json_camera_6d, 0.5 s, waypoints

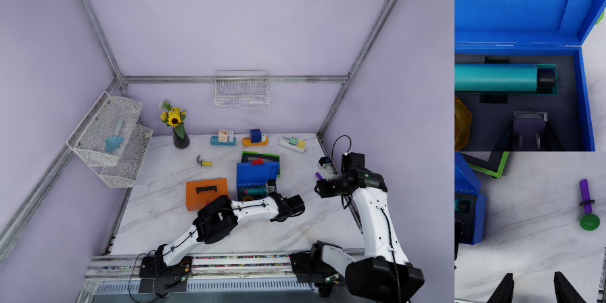R 388 152 762, -7 27 96, 98 -15 12, 43. L 193 233 883, -3 -1 100, 100 -3 3, 27. Camera 874, 0 -64 -77
{"right": {"position": [0.388, 0.152, 0.762], "rotation": [-0.172, -0.953, 0.250, 0.982, -0.147, 0.117], "gripper": 0.043}, "left": {"position": [0.193, 0.233, 0.883], "rotation": [-0.029, -1.000, -0.007, 0.999, -0.029, 0.031], "gripper": 0.027}}

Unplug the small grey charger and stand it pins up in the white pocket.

{"right": {"position": [0.388, 0.152, 0.762], "rotation": [-0.171, -0.953, 0.250, 0.982, -0.146, 0.117], "gripper": 0.044}, "left": {"position": [0.193, 0.234, 0.884], "rotation": [-0.029, -1.000, -0.003, 0.999, -0.029, 0.031], "gripper": 0.041}}
